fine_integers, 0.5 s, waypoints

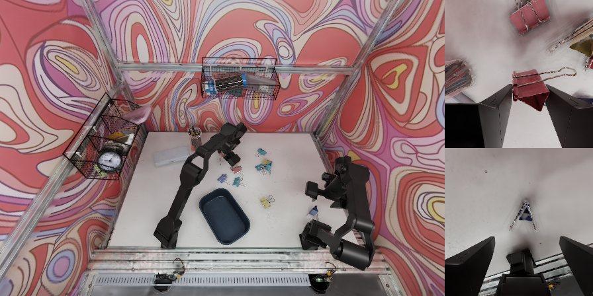R 124 -356 134, -1 0 -100, -36 -93 0, 71. L 415 81 88, 24 24 -94, -68 -65 -34, 30. Camera -206 81 883, 64 0 -76, 1 -100 1
12426,-35634,13383,30855,-5823,-88,7123,41486,8133,8759,-25852,11123,-1877,3015

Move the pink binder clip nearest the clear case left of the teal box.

12411,-35631,13393,30853,-5816,-73,7112,34667,24352,12631,-27417,5899,-829,0
